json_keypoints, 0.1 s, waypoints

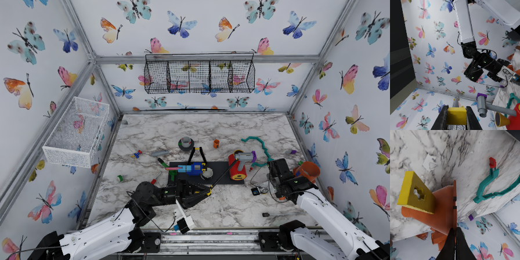R 222 -305 100, 48 -26 -84, 86 33 39, 3. L 101 23 304, 2 -98 21, -8 -21 -97, 22. Camera -114 60 881, 63 0 -77, -1 -100 0
{"right": {"points": [163.5, -273.6, 200.6, 211.5, -308.8, 95.7, 231.6, -301.0, 104.9]}, "left": {"points": [97.8, 140.4, 279.0, 99.1, 18.7, 283.7, 102.3, 27.5, 324.4]}}

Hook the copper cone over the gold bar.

{"right": {"points": [163.2, -273.1, 202.7, 211.4, -308.4, 98.2, 228.7, -301.8, 105.8]}, "left": {"points": [97.5, 141.2, 279.8, 99.4, 20.7, 290.0, 101.7, 27.1, 319.9]}}
